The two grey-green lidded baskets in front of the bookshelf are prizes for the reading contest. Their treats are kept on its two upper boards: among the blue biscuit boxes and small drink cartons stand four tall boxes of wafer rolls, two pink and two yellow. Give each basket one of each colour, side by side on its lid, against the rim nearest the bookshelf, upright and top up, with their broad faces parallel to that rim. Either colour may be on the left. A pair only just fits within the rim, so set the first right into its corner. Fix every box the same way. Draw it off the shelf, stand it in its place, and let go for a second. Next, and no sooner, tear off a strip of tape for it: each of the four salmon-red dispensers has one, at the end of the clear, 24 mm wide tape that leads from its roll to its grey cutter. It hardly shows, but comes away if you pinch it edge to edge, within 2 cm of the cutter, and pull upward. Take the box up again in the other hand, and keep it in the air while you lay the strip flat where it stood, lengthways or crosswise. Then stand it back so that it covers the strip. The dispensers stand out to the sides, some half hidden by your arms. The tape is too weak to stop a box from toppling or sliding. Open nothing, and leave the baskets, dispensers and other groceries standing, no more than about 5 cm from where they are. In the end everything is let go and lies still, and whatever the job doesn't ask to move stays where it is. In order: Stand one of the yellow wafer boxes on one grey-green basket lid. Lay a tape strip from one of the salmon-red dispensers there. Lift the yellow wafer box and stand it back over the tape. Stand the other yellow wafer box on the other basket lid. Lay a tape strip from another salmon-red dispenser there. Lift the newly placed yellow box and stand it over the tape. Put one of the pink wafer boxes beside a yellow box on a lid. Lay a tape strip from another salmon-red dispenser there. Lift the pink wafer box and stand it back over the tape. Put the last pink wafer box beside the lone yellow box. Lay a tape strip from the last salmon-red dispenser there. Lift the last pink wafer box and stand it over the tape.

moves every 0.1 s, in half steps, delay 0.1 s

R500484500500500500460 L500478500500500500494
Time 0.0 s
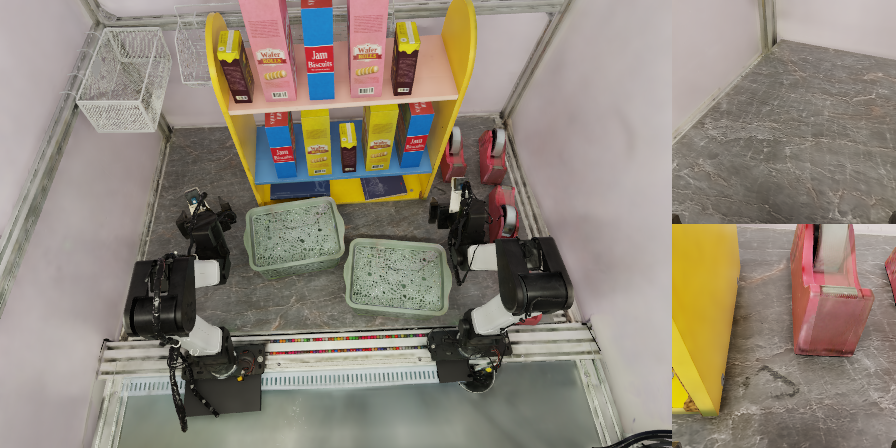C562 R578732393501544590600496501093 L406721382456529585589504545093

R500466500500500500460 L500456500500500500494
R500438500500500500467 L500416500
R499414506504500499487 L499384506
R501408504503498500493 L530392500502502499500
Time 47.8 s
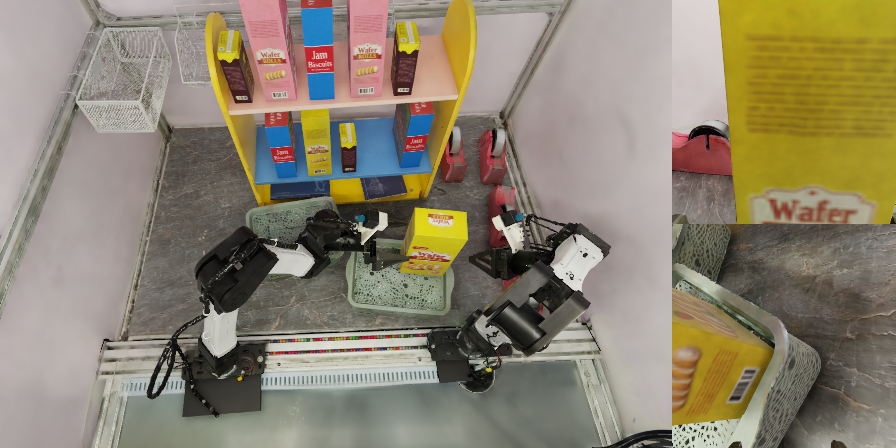C562 R579713341430562535571557542039 L538699342600494497497500400086

R489444570513488493500 L431474503502486499500
R485440575513486493500 L434470511500474500500
R481438576513486493500 L442472520497464502500
R477438574511486495500 L454484528492458506500
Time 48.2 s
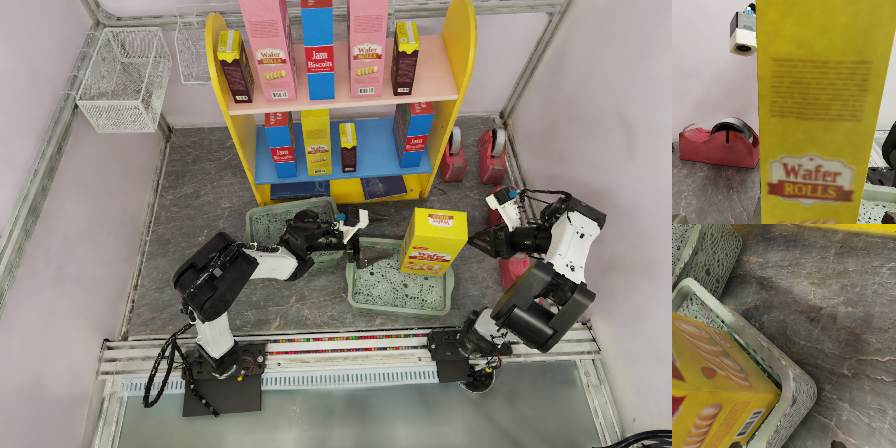C562 R576703352429564530568550554039 L528693344599494510510500400086

R470438571513486493500 L460494534489454508500
R465438567513486493500 L461502538488450511500
R460438564513486493500 L461506538488448511500
R456438562513486493500 L461506538488448511500
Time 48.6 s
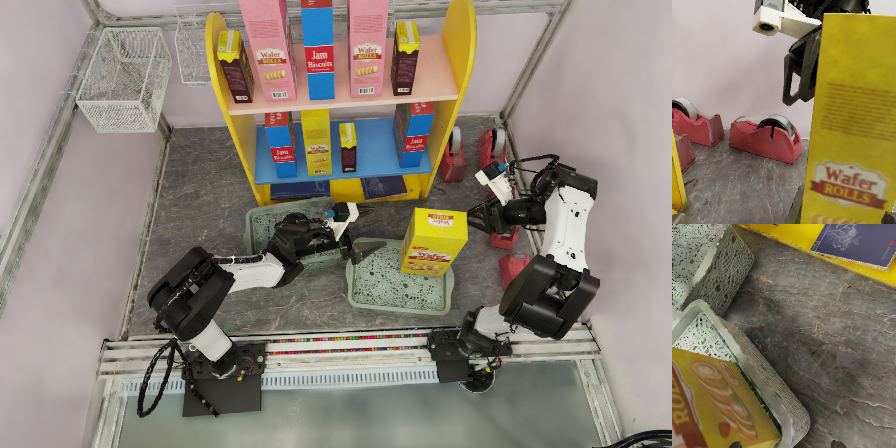C562 R571696360429565526564545563039 L523691349595497531531497405086

R453440558513488493500 L461506535488448511500
R450442554513488491500 L462508533488448511500
R448444550513488491500 L459508532488448511500
R446448544513488488500 L459510532485448511500
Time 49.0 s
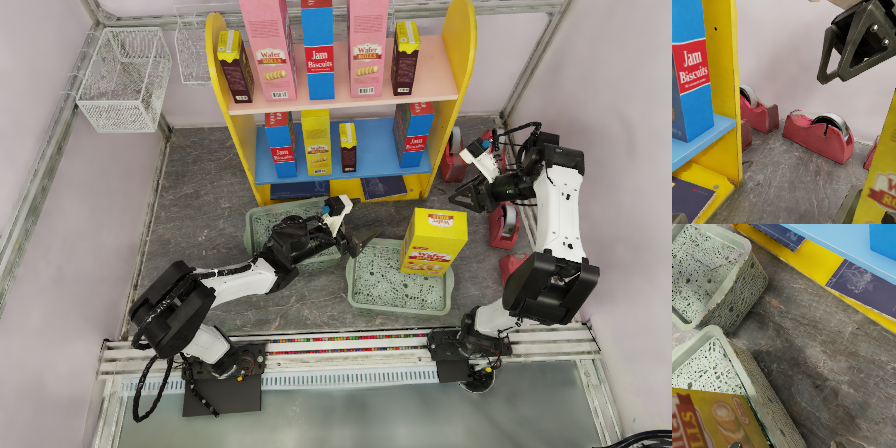C562 R560685369428566522557538573039 L517689356582503557557495418086

R445452537513488488500 L457510533485446511500
R440456526515490487500 L456506532487446509500
R437458519517492485500 L456496535489446508500
R432460512518492484500 L454486536491446504500
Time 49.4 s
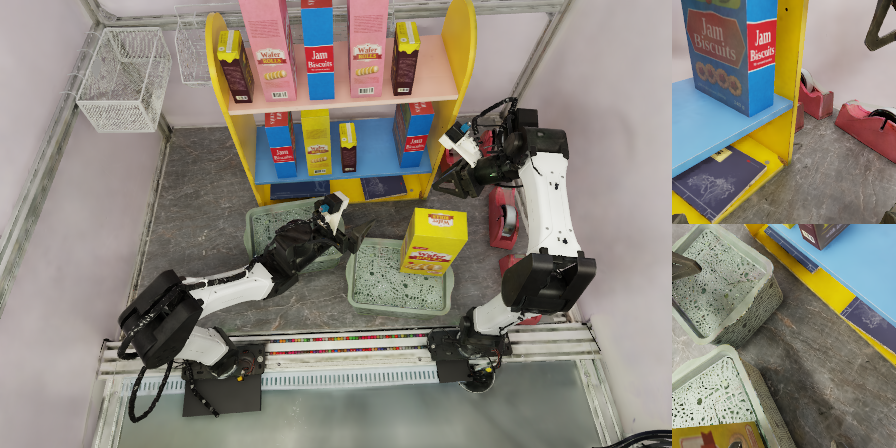C562 R550680370429568518552534579039 L512692360567511573574495433086

R431456511521494485500 L453480534492446503500
R430454506524494485500 L451482531492446503500
R431452503527496486500 L451482528492446503500
R431452501528498487500 L451482528492446503500
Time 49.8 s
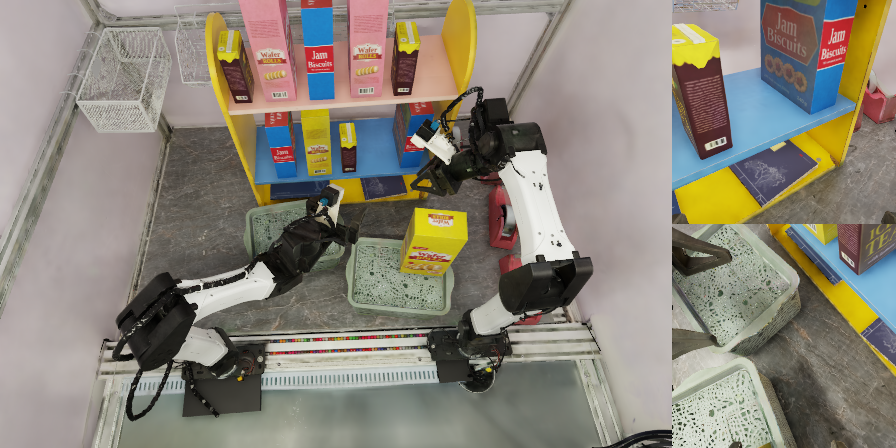C562 R537677368432572514546527585039 L506690366546516588589496454086

R430450499531498488500 L450484526492446503500
R432452498533498491500 L450490526491448504500
R437454499534500493500 L454500521492450506500
R455460506529504496500 L465510516492462506500
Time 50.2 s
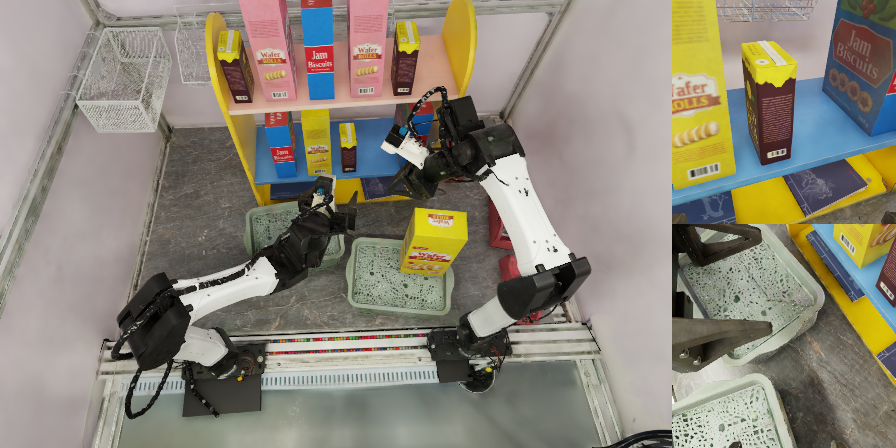C562 R524675363436575514540518590039 L499685371522518596598497479086

R463462510528506497500 L471516511492466506500
R467464512527506500500 L474512509494470505500
R467462509527504500500 L479506508495472504500
R470462510527504503500 L482504506495476504500
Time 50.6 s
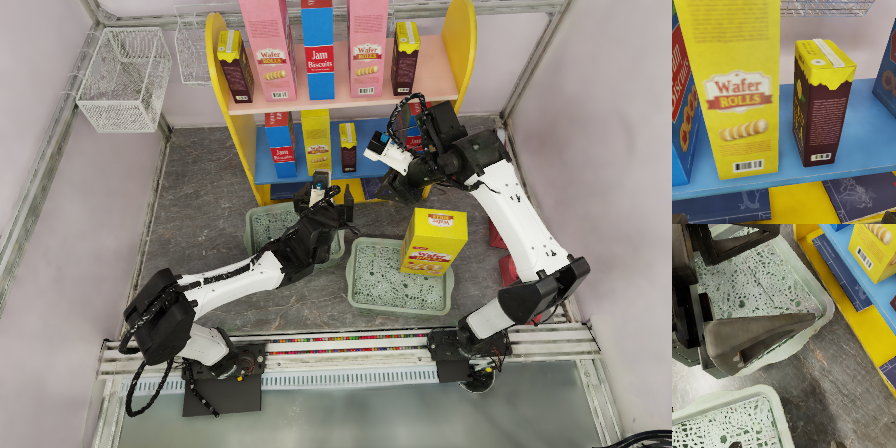C562 R518674361438577516539512591039 L494686374506521598600499495086

R481462514522506504500 L490504503497482502500
R483462515524506505500 L491506501496486501500
R484462512521506505500 L493508500496488501500
R480462510522504506500 L494506502497488502500
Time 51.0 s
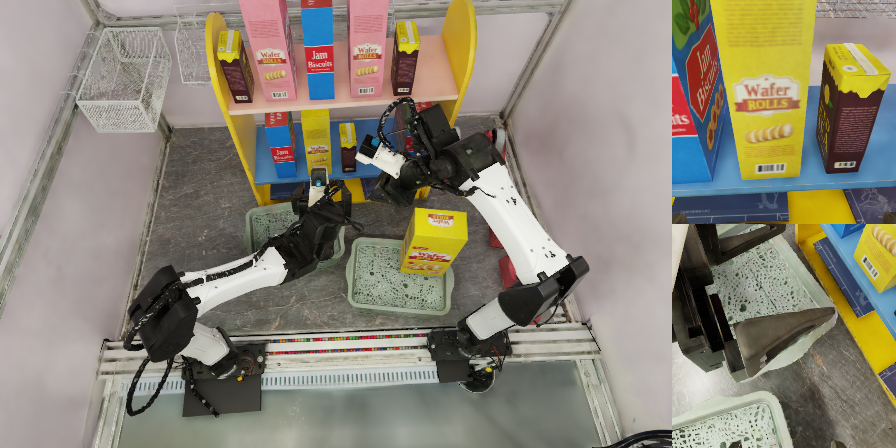C562 R516674360439577518538509592039 L491685375497522598600500503086

R480462510522504506500 L495506504497488502500
R478462511522504506500 L494506505497486502500
R485464513522504506500 L496506501498490501500
R489464515520504508500 L497506500498494501500
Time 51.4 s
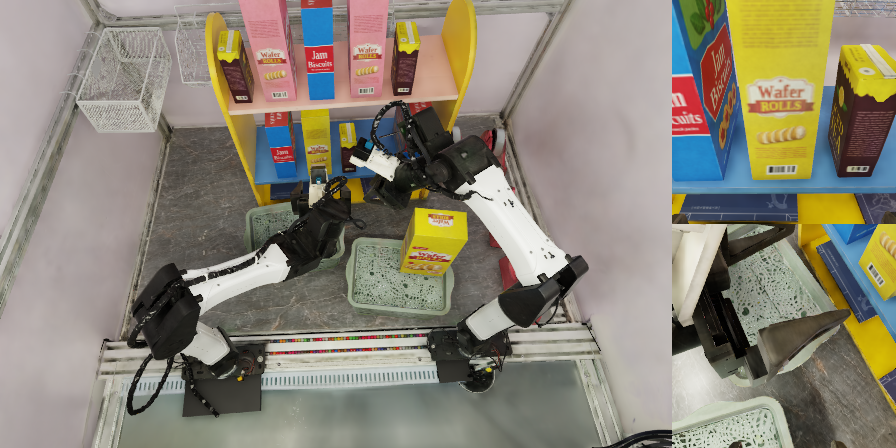C562 R513674359440578519537506593039 L490685376492522597600501508086

R495464516519506509500 L500506497
R495464516517506507500 L502506499
R495466516517506507500 L503506498
R493466515517504507500 L503506498
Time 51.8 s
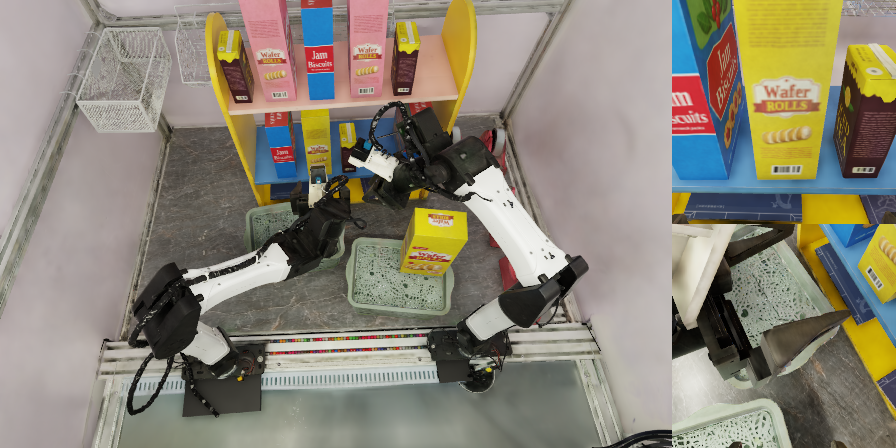C562 R513673360440577521538504592039 L490685376490523597600502509086

R494468512515504507500 L504504499
R496474508512502506500 L504504499
R497484507506502505500 L504502499
R499490506
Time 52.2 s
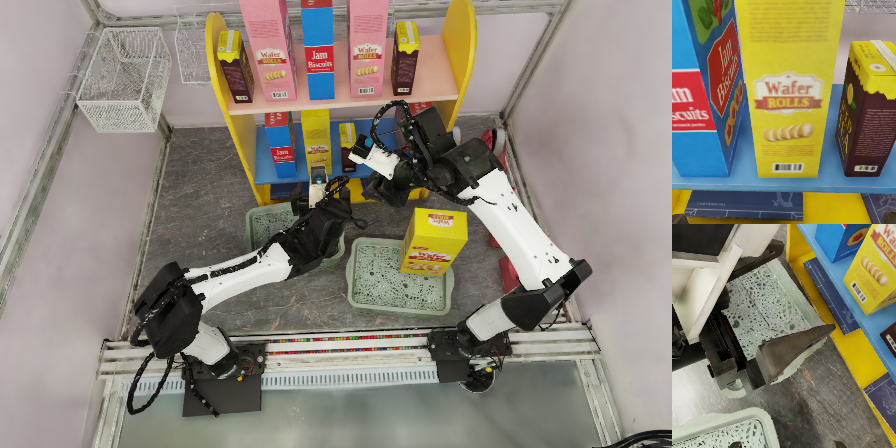C562 R513670361438574526539500592039 L490686376490523597599502510086

R500496503
hold
hold
hold
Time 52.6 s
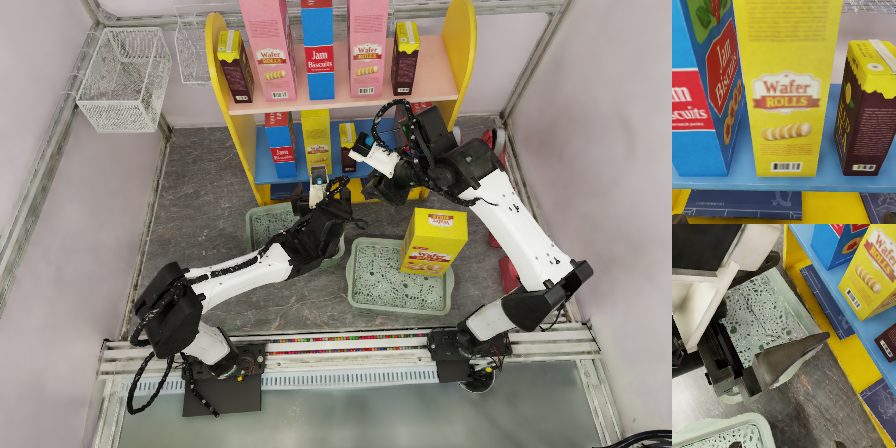C562 R513669361438573527539500592039 L490686376490523597600502510086

hold
L498498511506498501500
L498498524510498500500
L494498546518498501500
L492496560524500502500
L484496576525500504500
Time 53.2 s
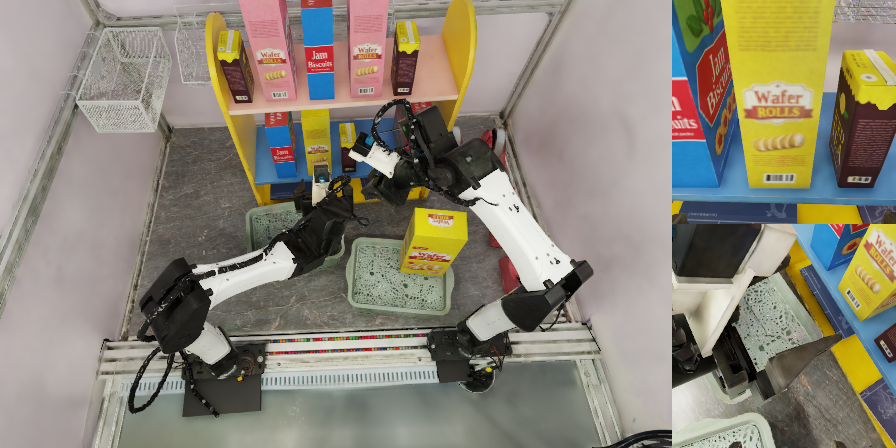C562 R513669361438573527539500592039 L490686382488516598599501512086

L488494583528502504500
L494490574521506502500
L497484564516506501500
L502472553512508499500
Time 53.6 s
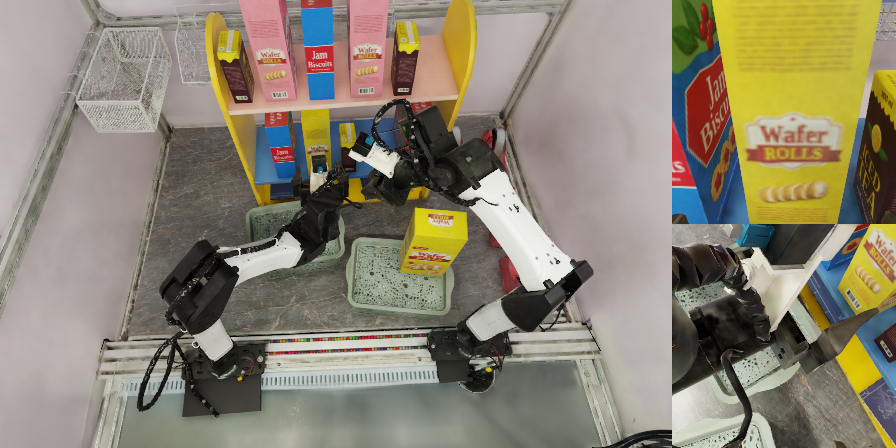C562 R513669361438573527539500592039 L488690392486510598599504514086

L501468549510508497500
L500480547507506500500
L497494544504506502500
L499498540503506500500
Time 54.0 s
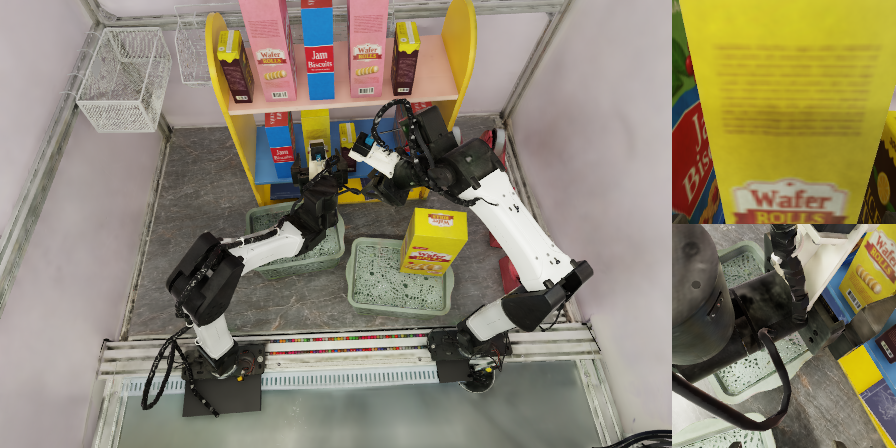C562 R512669361437573527539500592039 L488686400487507599599501513086

L499496533503506500500
L498492528503506500500
L499494526503506500500
L499498526
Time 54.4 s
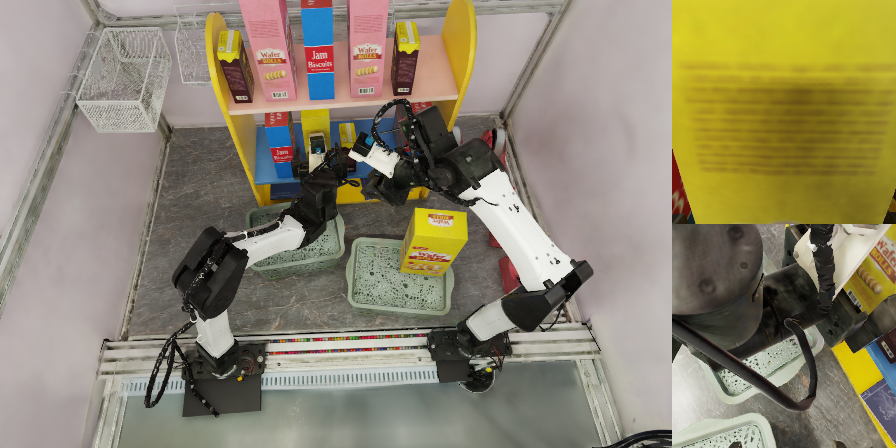C562 R512669361437573526539500592039 L488685403487506599599500513086

L497500527
L498502524
L497500517
L498500511
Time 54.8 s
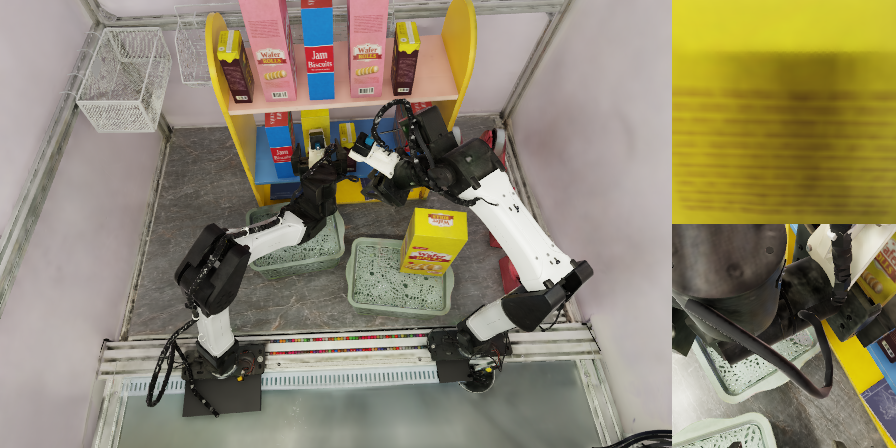C562 R512669361437573526539500592039 L488685405488506599599500513086

L499500508
L499500508
L497500507
L499500506
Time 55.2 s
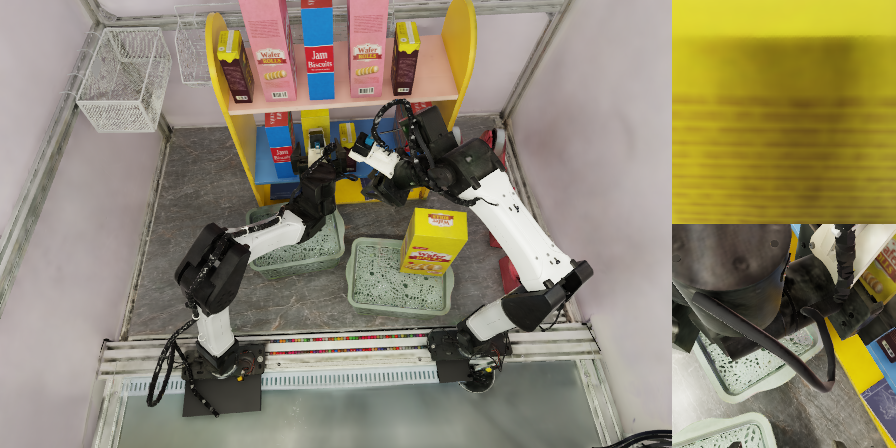C562 R512669361437573526539500592039 L487686406489506599599501511086

hold
hold
L500496500
L497494500
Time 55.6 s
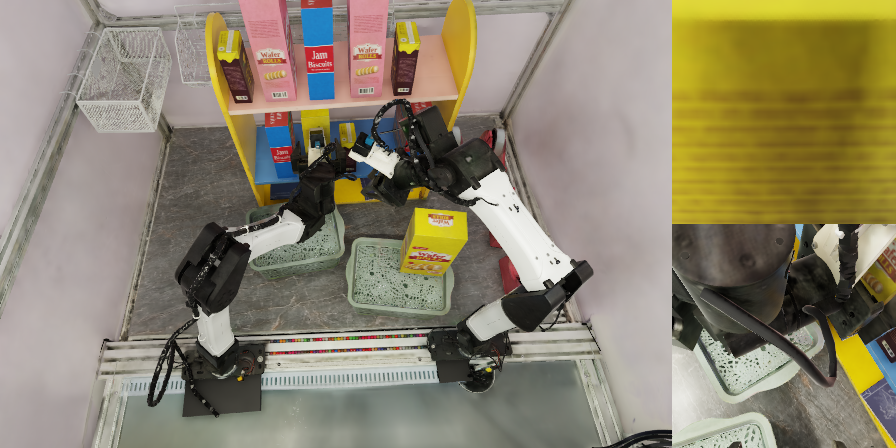C562 R512669361437573526539500592039 L488686407490506599599502510086

L497496500
hold
hold
hold
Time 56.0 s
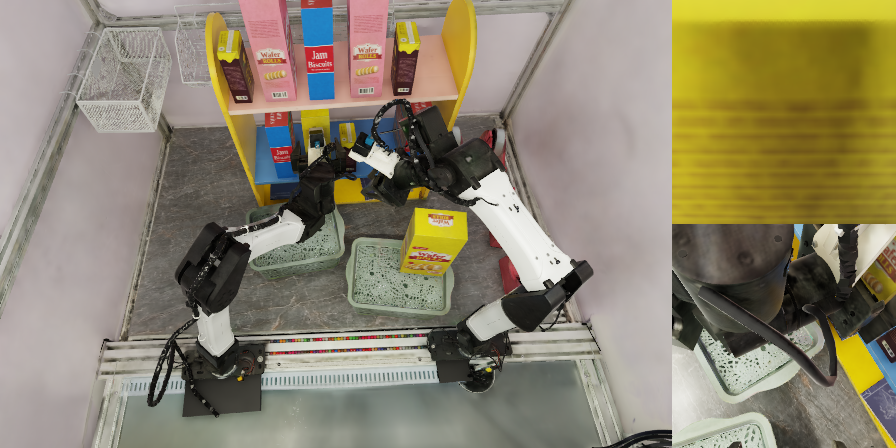C562 R512669361437573526539500592039 L488686407490506599599501510086

hold
L499498498500498500463
L499498498500500500463
L499498498500500500480
L499500498500500500493
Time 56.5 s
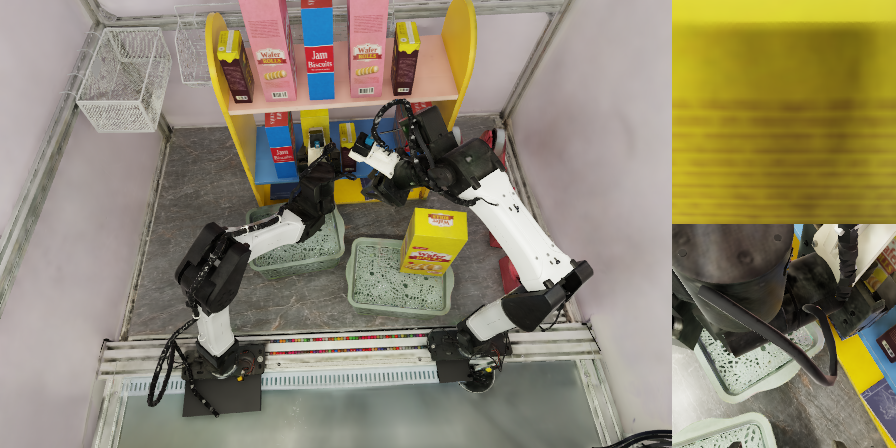C562 R512669361437573526539500592039 L488686407490505599599501510057

L499500498500498500493
L499498498500498500493
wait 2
L502484496
L503468493
L503468493
L500470493
L497476492
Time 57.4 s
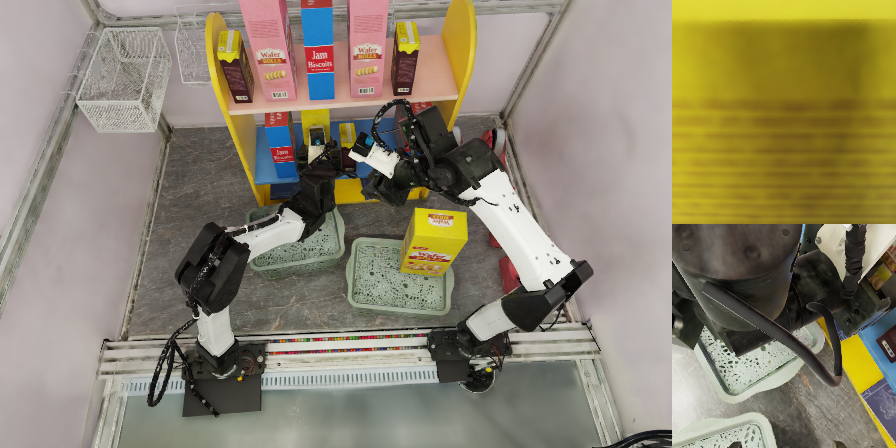C562 R512669361437573526539500592039 L488685407489507599599503511057

L499476491
L499474491
L499472491
L500474493
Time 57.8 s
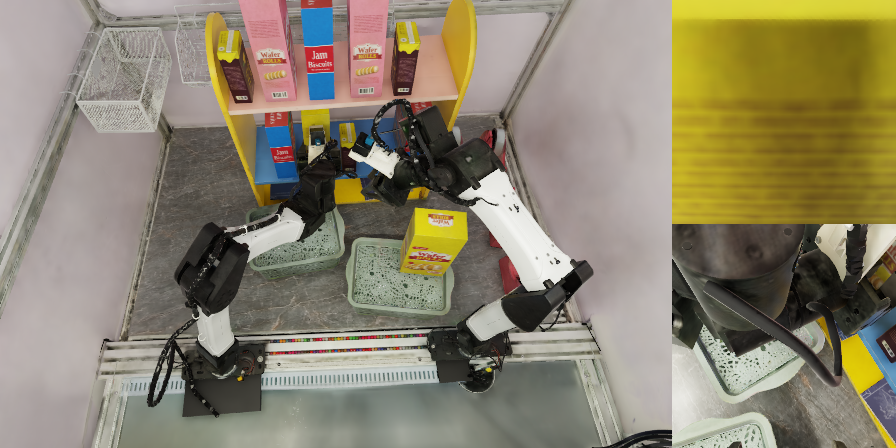C562 R512669361437573526539500592039 L487684407489507599599503511057

L501482494
L503492498
L504502499
L504504499
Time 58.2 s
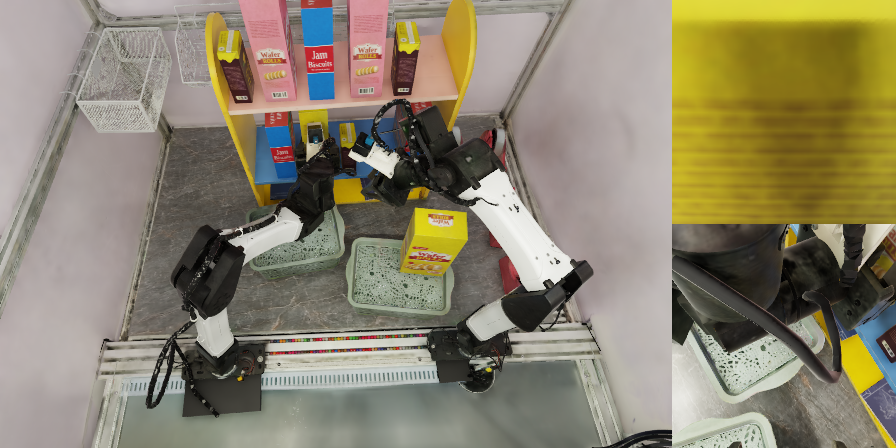C562 R512669361437573526539500592039 L487681406488505599599501511057

L503504500
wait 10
L502502489
L504502475
L505504449
L502504424
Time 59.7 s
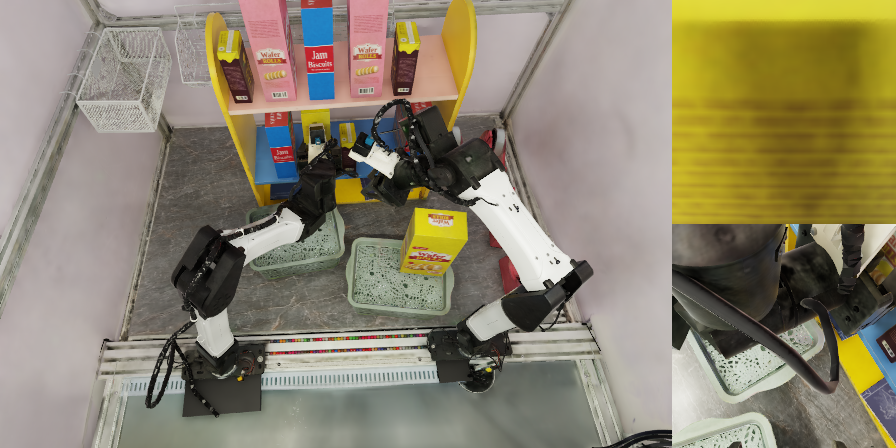C562 R512669361437573526539500592039 L489682404490506599599502510057

L497500408
L493492406
L489492424504496495490
L476498450505506496490
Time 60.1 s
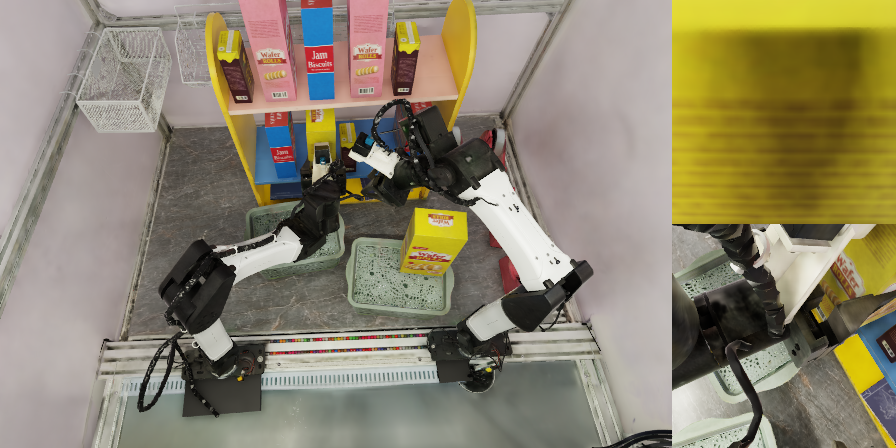C562 R512669361437573526539500592039 L491681388492506600600502508057

L464506471508516497504
L466512460515530497500
L474506447522538496490
L481494437526546496490
